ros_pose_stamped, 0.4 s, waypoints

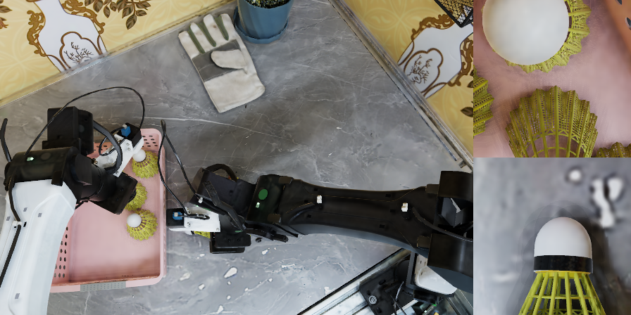R 268 -19 30, 16 36 -92, 91 -42 -1, 70. L 412 109 71, 8 -15 -99, -82 -57 3, 44. Camera 159 -3 745, 28 -16 -95, -49 -87 0
right_pose: {position: {x: 0.2684, y: -0.0193, z: 0.0301}, orientation: {x: -0.826, y: -0.527, z: -0.164, w: 0.110}}
right_gripper: {position: 0.0695}
left_pose: {position: {x: 0.4122, y: 0.1087, z: 0.0713}, orientation: {x: 0.884, y: -0.459, z: 0.069, w: 0.051}}
left_gripper: {position: 0.0445}

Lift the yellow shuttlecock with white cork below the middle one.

right_pose: {position: {x: 0.2679, y: -0.0204, z: 0.0279}, orientation: {x: -0.832, y: -0.519, z: -0.162, w: 0.109}}
right_gripper: {position: 0.0541}
left_pose: {position: {x: 0.4112, y: 0.1077, z: 0.0702}, orientation: {x: 0.886, y: -0.455, z: 0.070, w: 0.056}}
left_gripper: {position: 0.0456}
